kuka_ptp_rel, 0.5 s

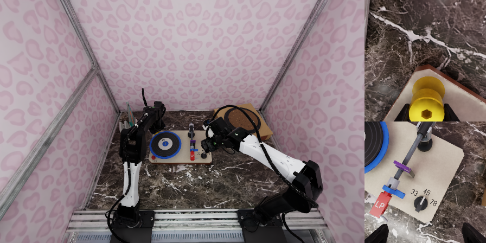R joints 37 88 76 -47 6 8, 320 -82 193, 46 24 -86, 46 -89 0, 83. L joints -11 133 115 -62 -10 -42, 493 236 72, 20 13 -97, 53 -85 0, 37. Camera -115 61 888, 65 0 -76, -1 -100 -1

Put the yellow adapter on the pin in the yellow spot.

R: GRIP(83.2)
L: PTP_REL {A1 -0.03, A2 0.22, A3 0.52, A4 -0.36, A5 -0.01, A6 -0.13}
L: GRIP(32.8)
